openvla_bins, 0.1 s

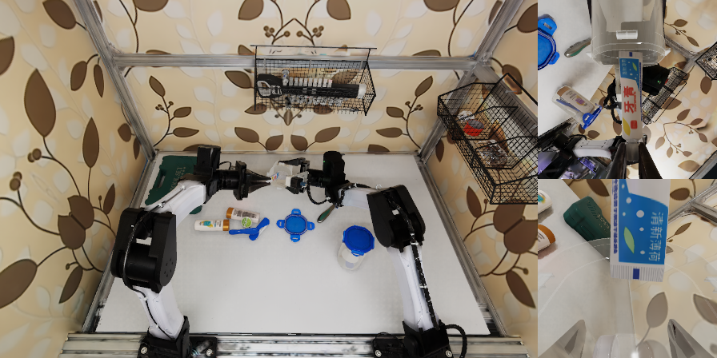R 44 -21 1002, -95 -15 28, 8 -97 -24, 71. L -9 6 855, 94 3 34, 12 -96 -25, 12. Camera 885, 0 -64 -77

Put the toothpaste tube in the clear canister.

128 128 128 128 128 128 164 130 127 137 127 129 128 19
